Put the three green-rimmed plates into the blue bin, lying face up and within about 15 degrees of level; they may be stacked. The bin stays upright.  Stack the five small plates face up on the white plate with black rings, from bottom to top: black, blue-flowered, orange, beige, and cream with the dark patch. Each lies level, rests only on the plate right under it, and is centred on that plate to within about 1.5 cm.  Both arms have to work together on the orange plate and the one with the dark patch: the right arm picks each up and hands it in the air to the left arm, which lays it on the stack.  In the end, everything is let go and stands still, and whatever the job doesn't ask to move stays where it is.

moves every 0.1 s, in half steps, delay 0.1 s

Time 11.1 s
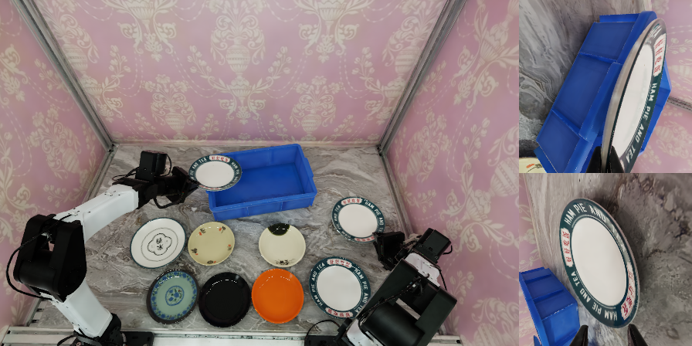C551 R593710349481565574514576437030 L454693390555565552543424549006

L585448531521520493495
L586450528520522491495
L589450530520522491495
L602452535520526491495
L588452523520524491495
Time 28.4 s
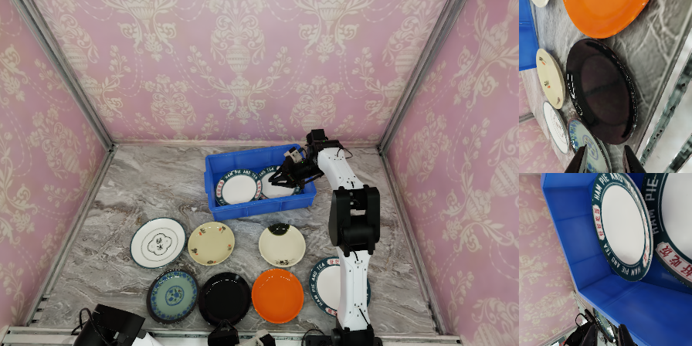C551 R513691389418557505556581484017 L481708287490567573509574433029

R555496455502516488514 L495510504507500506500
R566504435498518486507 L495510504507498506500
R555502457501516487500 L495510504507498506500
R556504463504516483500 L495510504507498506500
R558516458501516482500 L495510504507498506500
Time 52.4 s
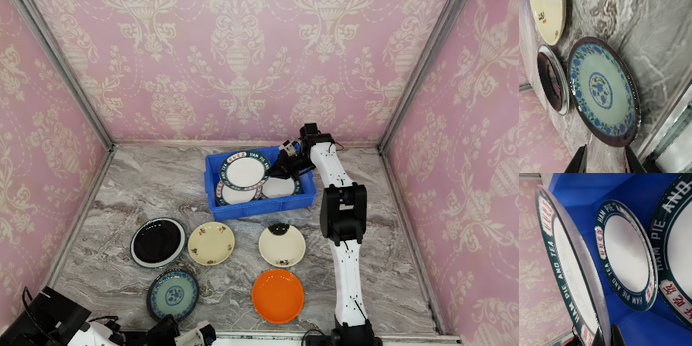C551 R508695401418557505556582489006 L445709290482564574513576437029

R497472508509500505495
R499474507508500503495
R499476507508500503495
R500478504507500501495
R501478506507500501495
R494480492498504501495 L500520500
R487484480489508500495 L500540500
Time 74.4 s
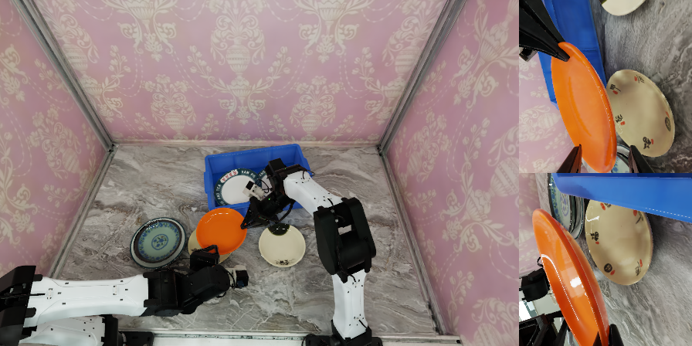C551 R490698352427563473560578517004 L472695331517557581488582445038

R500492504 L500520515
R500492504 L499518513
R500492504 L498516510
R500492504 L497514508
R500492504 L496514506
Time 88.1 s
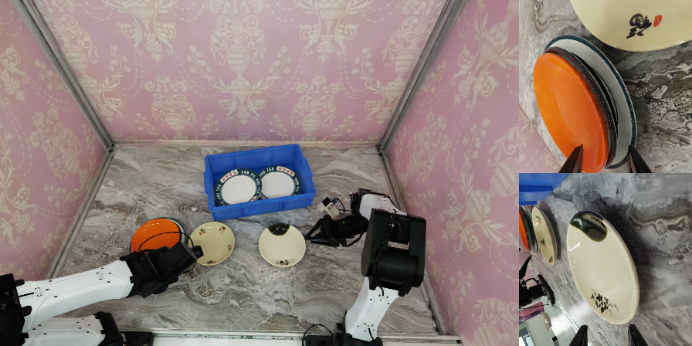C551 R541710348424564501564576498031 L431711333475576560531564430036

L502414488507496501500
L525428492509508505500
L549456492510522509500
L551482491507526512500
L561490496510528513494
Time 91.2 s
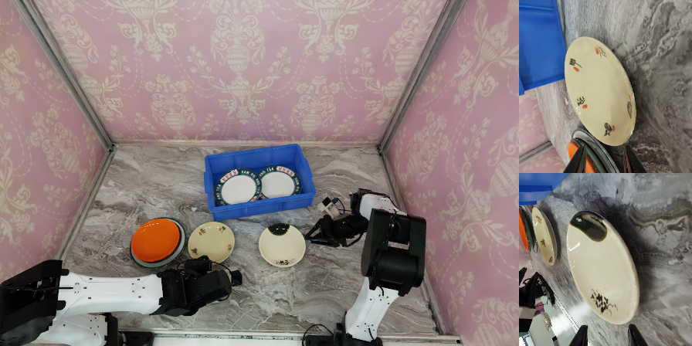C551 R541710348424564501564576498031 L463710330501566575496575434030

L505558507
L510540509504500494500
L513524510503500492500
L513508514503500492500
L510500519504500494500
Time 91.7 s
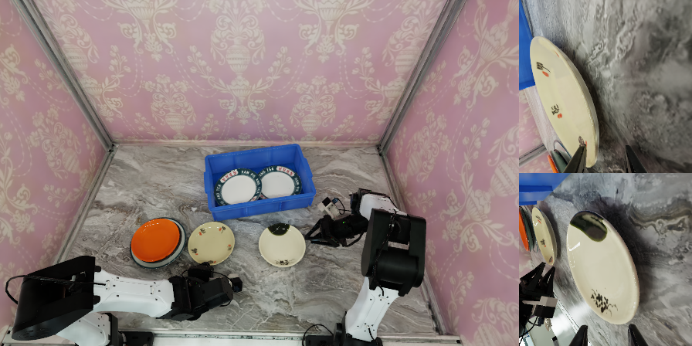C551 R541710348424564501564576498031 L462721330501566575493575434030

L505498528
L502498534
L502500534
L504500529
L509502520
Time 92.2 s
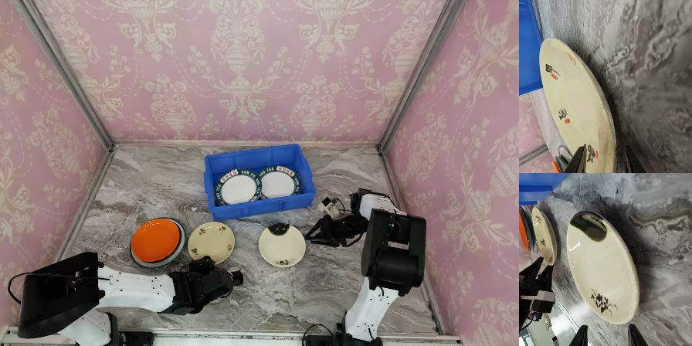C551 R541710348424564501564576498031 L462720335500564577495577436030

L510502513
L511506506496502495478
L510508502496502495478
L508508499496502495480
L508502499496500495492
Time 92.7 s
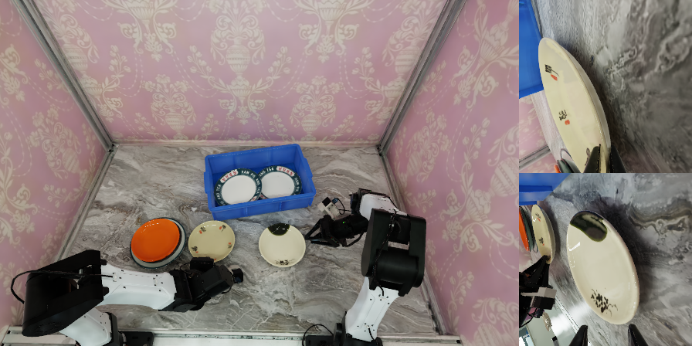C551 R541710348424564501564576498031 L462721336500564577494577436006

L507490497
L507478497
L514444461498500494500
L523410427499500492496
L517372438500498489496
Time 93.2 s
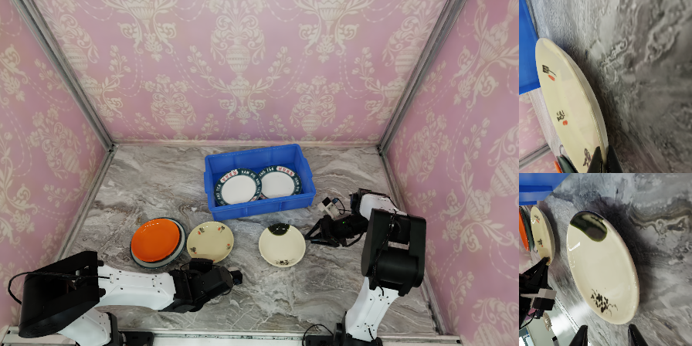C551 R541710348424564501564576498031 L463719333500566575492575434004

L491352473501490493496
L439382511498476501496
L409420521494474507496
L390452523491472510496
L391476520488474507496
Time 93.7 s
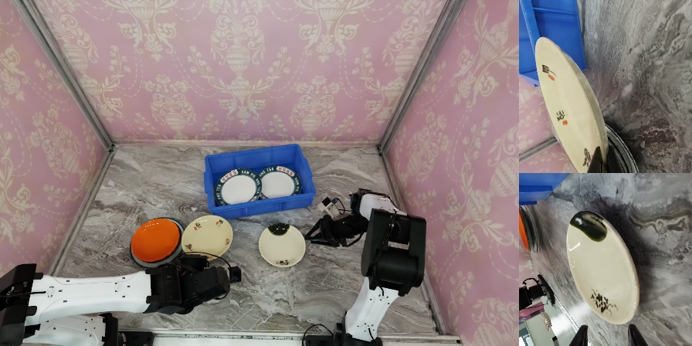C551 R541710348424564501564576498031 L461698329501567574499574433004

L401492518487476501496
L404510515485478500496
L431514508487486501496
L438516507487488499496
L439516509488488497496
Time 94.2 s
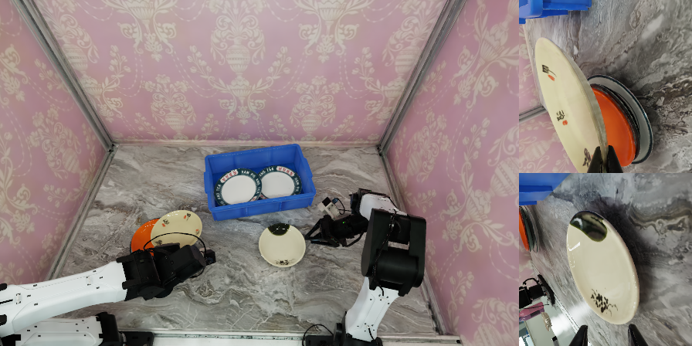C551 R541710348424564501564576498031 L443697333487571569509570429004

L429518513487484495496
L446512512491488493496
L465512510492494492496
L476514510494496492496
L481514510496496491496
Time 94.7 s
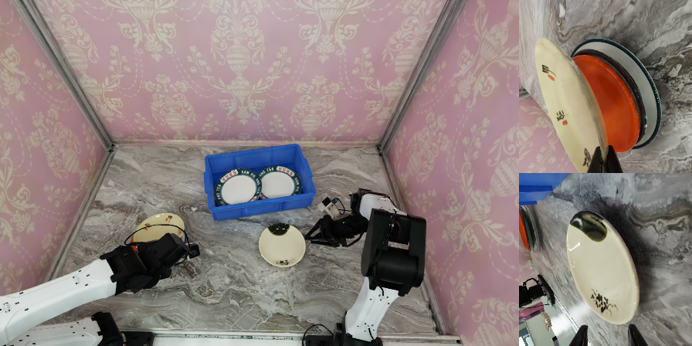C551 R541710348424564501564576498031 L429701335479576562517565426004

L485510511499498492496
L491504510501498491496
L497500508502500490496
L499500509502500490496
L501504508502500490496
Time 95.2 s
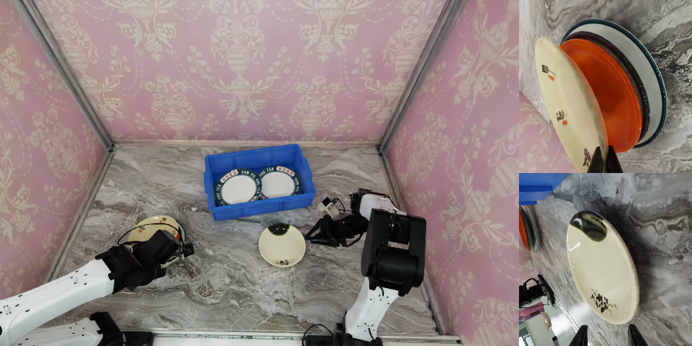C551 R541710348424564501564576498031 L425704336477577559519563425004

L501508508502500490496
L501508508503500492496
L503502507503500492496
L506496508503500492496
L508494509503500492496
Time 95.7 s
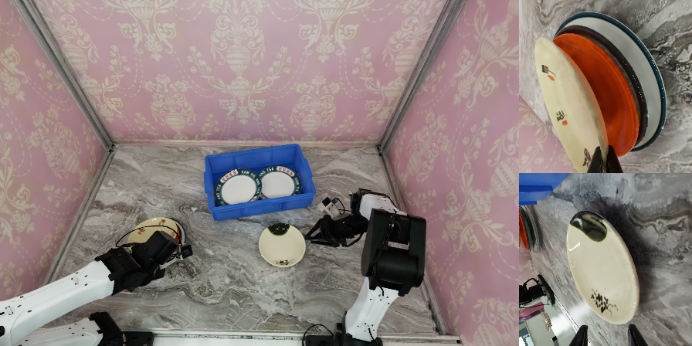C551 R541710348424564501564576498031 L424707336477578558520562424004

L508494508503500492496
L508494508503500492496
L505494507503500492496
L505494507501500493496
L505494507501500493496
L507494506501500493496
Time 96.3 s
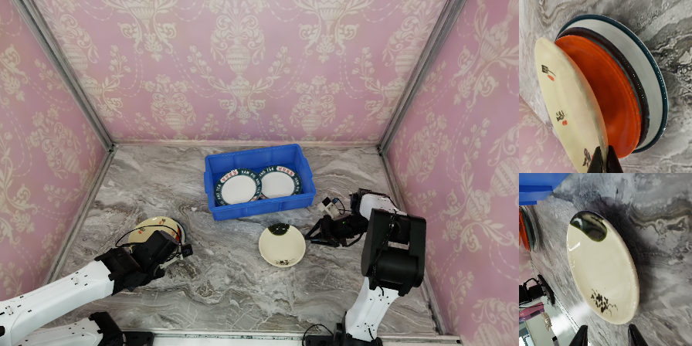C551 R541710348424564501564576498031 L424707336477578559520563425004

L507494506503500492496
L507494506503500492496
L507494506503500492496
L507494506503500492496
L507494506503500492496
L504494505502500495496
L503496503
L503498501
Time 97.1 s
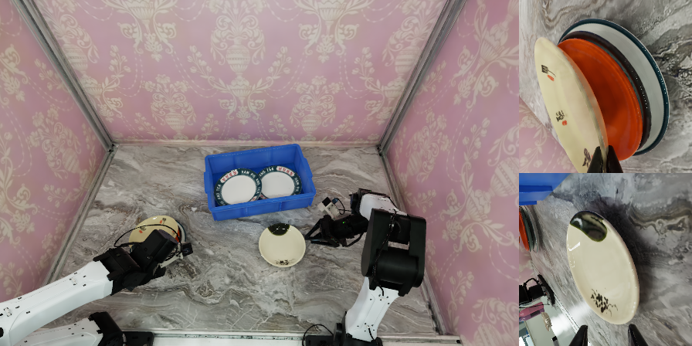C551 R541710348424564501564576498031 L424706337479578559521563425004

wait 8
R498520501 L498502505
R498542501 L494508507
R496560502 L494512507
R496566506 L496516502
R498550512 L498512501500500500514
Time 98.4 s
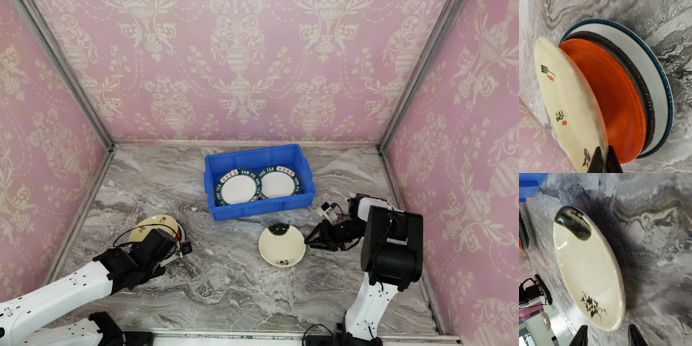C551 R541717346423564499564577496031 L424707337480578560522563426004

R499534513506500499500 L498508501498500501512
R493516514506500499500 L498508501498500501534
R485508511 L497510497496500502525
R476506510 L497516497497500503513
R466504508 L496520495
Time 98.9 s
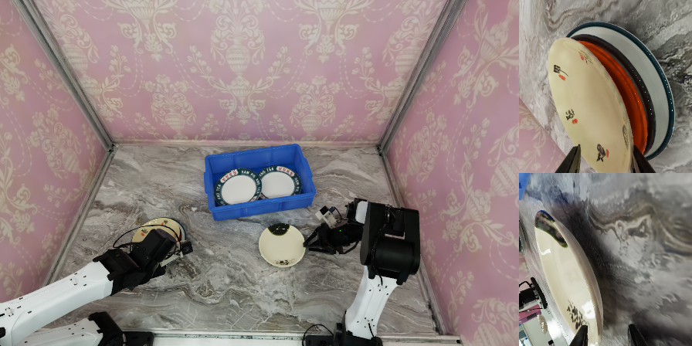C551 R540722347423563501563577496031 L424707338481577560523563426040

R462504508 L496522491
R466504506505500496500 L499518487
R479506507504500494500 L502512480
R490506507504500494500 L504504470
R496510506503500492479 L502488464
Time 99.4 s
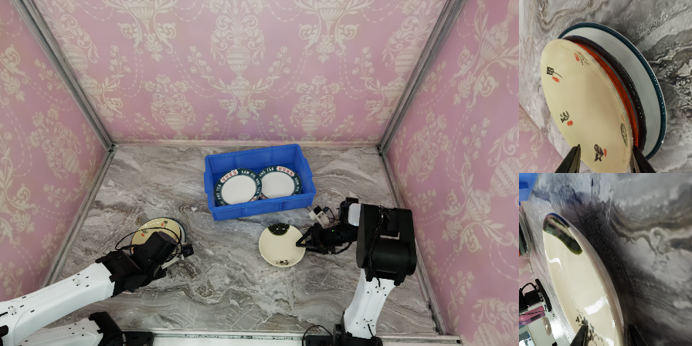C551 R535722347421562501562579495030 L425709337482578560522563426040

R498512505505498491479 L494474461498496505500
R500508504504498494480 L488450466498494505500
R501502506505498496491 L487426475498494505500
R501490506 L512432477501502508500
R501480506 L537452474503514512500
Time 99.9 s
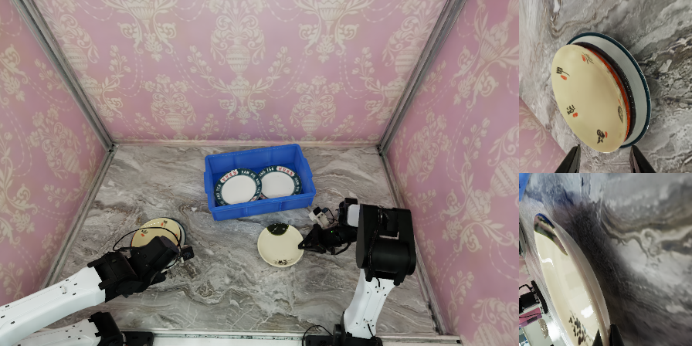C551 R535723347423564501563577495004 L429700332485577562524563426040

R502476506 L542478471502518514500
R501446506 L542482476506516515500
R499416507506498498496 L547474482509516511500
R498394512508498499496 L553468486513516510500
R481388512509496501496 L555466487512518508500
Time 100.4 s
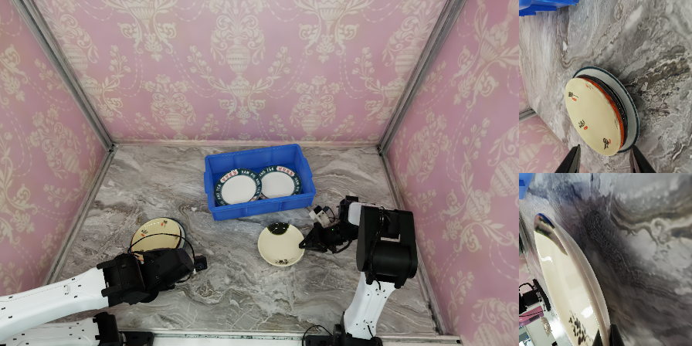C551 R535718347424565500564576495004 L441695327493575566509566426040

R464394507505492502496 L558466488514518507500
R454408500501490502496 L554468488514518507500
R435422500499486503496 L558468488514520507500
R423432503499484503496 L561468489516520506500
R417438505502484504496 L564468492515522504500
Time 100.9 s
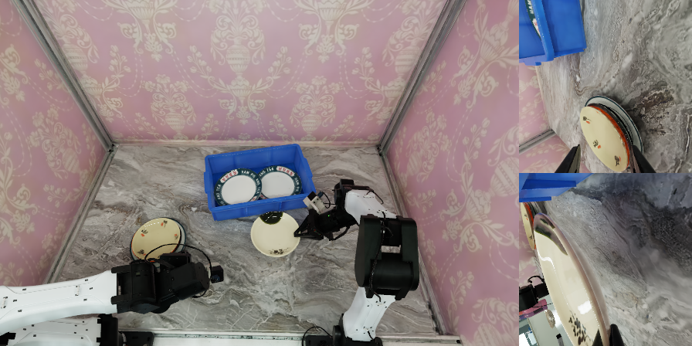C551 R528704349424565496565576501004 L455690324503571570497571429040

R413448509502484504496 L559470495515520504500
R412458514502486504496 L550472496515518504500
R411466516502486504496 L544474496513516505500
R408476518500486504496 L536478498511512504500
R410480519502486506496 L527480502511508504500
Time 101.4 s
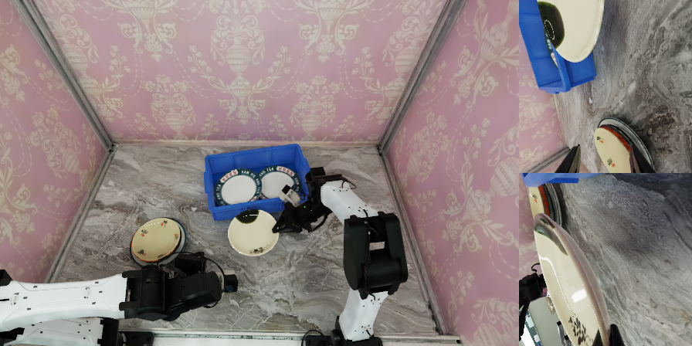C551 R512699349426565485565576509004 L466686322513567573489574434040

R415480521505486507496 L520484502509506505500
R432478520505490507496 L515486500509506505500
R441478521506492508496 L512488502506504504500
R450478519506494508496 L505490502506502504500
R451480517506494508496 L503492503506500504500
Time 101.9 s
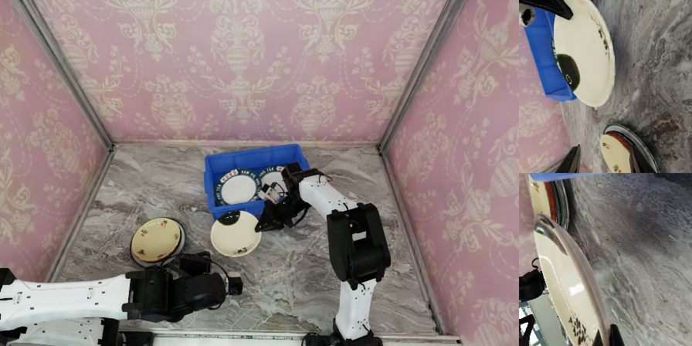C551 R500699350428565477564576512004 L469685321516566574486575436040

R452478516508494508496 L503492503506500504500
R458478514508494508496 L503492503506500504500
R465476515508496508496 L503492503506500504500
R468478516508496508496 L503492503505500502500
R467482514506496508496 L503492501
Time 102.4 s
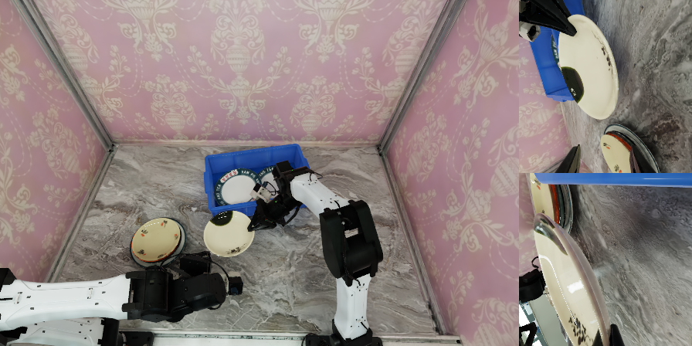C551 R495699351428565475564576514004 L469685321516565574486576436040

R464482513506494508496 L501494502
R465482510506494508496 L501494502
R470480511508496508496 L501494502
R476476510508498508496 L501494502
R481476510506498508496 L501494502
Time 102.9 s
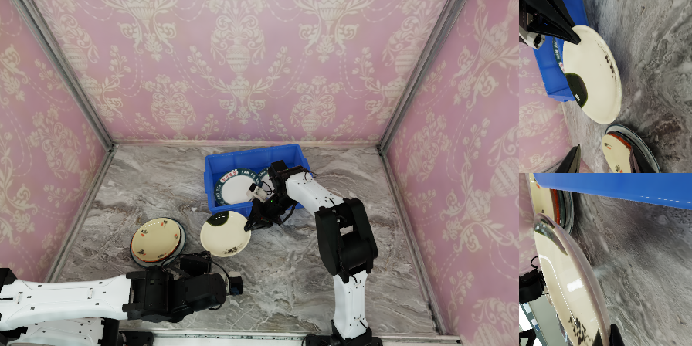C551 R492700351429565473563576516004 L469684321516565575486576437040

R481476510508498508496 L501494502
R481476510508498508496
R481478510508498508496
R481478510506498508496
R481478510506498508496
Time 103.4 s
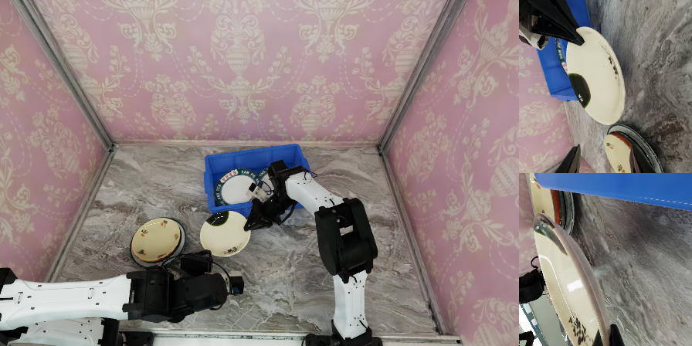C551 R492700351429565473563576516004 L469683322516564575486577438040

R481476510506498508496
R481476510508498508496
R481476510508498508496
R482476508508498508496
R482476508506498508496
R482476508506498508496
R482478508506498508496
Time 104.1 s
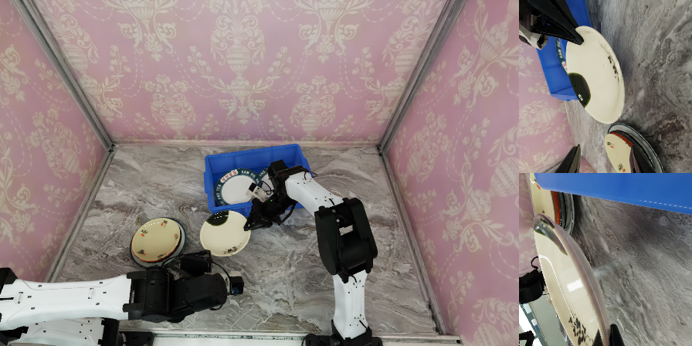C551 R492700352429565473563576516004 L469683322515564576485577438040

R482476508508498508496
R482476508508498508496
R482476508506498508496
R482476508506498508496
R482476508506498508496
R482476508508498508496
R482476510508498508496
R483478507506498508496
R483480507506498508496
R485480506505498507496
R485480506505498507496
R485480504505498507496
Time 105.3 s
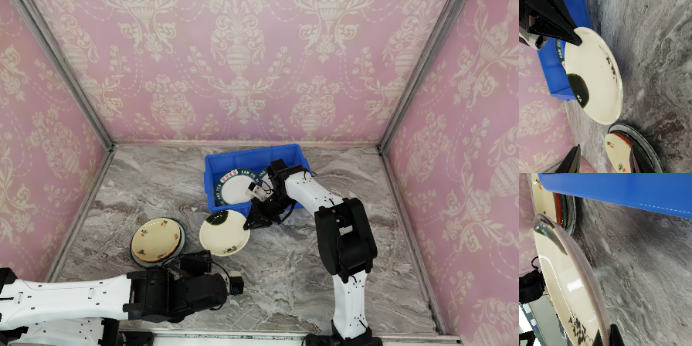C551 R492700352429565474563576517004 L469683322515564576485577438040

R485482504505498507496
R486484504503498507496
R486484504503498507496
R486484504503498507496
R486484504503498507496
R486484504503498507496
R486484504503498507496
R488488503502500506496
R492492501
